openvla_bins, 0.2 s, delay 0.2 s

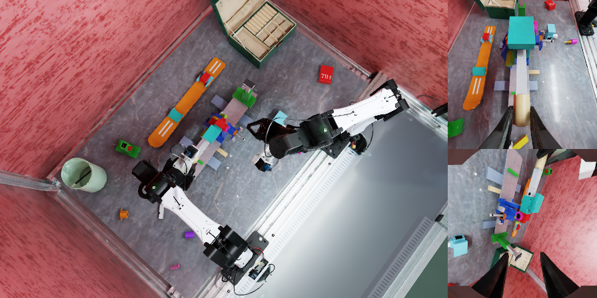R 100 -61 1078, -67 -23 71, -66 -25 -71, 47. L -111 48 1156, 40 -40 82, 81 58 -12, 23. Camera 1323, 0 -20 -98

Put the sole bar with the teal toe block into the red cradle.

128 128 128 128 128 128 134 131 124 129 128 128 128 0
